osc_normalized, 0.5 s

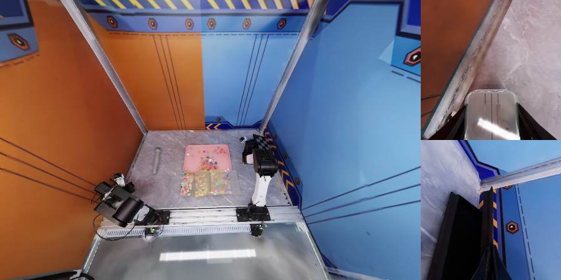R 497 -433 93, 73 -64 -24, 0 -36 93, 2. L 183 516 41, 56 23 -80, 40 -92 1, 59. Camera -130 -42 892, 65 -2 -76, -3 -100 0

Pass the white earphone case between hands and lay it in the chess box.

[-0.016, -0.016, 0.211, 0.430, 0.001, -0.004, 1.00, 0.057, -0.153, 0.403, -0.099, -0.097, -0.006, -0.14]
